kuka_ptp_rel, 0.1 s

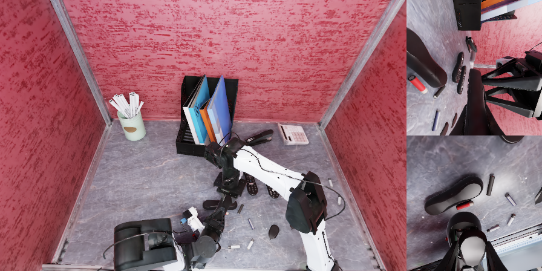R joints 45 122 111 -88 -7 71, 253 -29 124, -19 -4 -98, -44 -89 13, 34. L joints -76 103 18 73 -47 -99, 205 2 109, 88 -47 -13, 12 -6 99, 20. Camera -111 81 910, 65 -1 -76, -1 -100 1

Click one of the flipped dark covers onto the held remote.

R: PTP_REL {A1 -0.02, A2 0.05, A3 0.05, A4 0.02, A5 0.00, A6 0.00}
R: GRIP(24.0)
L: GRIP(0.0)
